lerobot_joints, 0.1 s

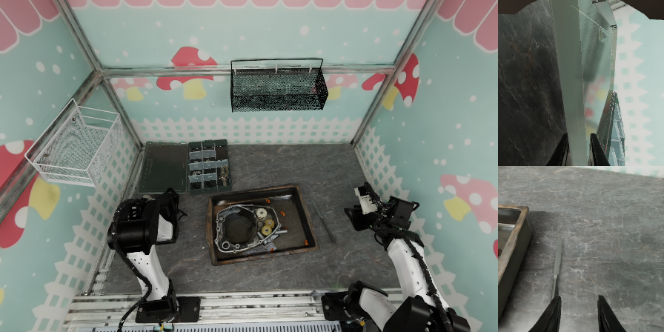R joints -24 60 35 -23 -29 -26, 294 -343 140, 73 21 -65, 26 -96 -2, 34. L joints 6 113 29 64 -9 -73, 429 379 46, 91 25 -34, 40 -24 89, 17. Camera -86 55 886, 62 -2 -79, -1 -100 1
{"right_j1.pos": -23.8, "right_j2.pos": 60.0, "right_j3.pos": 35.5, "right_j4.pos": -22.5, "right_j5.pos": -29.3, "right_j6.pos": -26.3, "right_grip.pos": 36, "left_j1.pos": 6.3, "left_j2.pos": 113.0, "left_j3.pos": 29.5, "left_j4.pos": 64.5, "left_j5.pos": -8.5, "left_j6.pos": -72.8, "left_grip.pos": 18}

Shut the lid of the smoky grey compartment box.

{"right_j1.pos": -23.8, "right_j2.pos": 60.0, "right_j3.pos": 35.5, "right_j4.pos": -22.5, "right_j5.pos": -29.3, "right_j6.pos": -26.3, "right_grip.pos": 38, "left_j1.pos": 3.9, "left_j2.pos": 110.1, "left_j3.pos": 28.8, "left_j4.pos": 66.6, "left_j5.pos": -11.5, "left_j6.pos": -56.0, "left_grip.pos": 12}
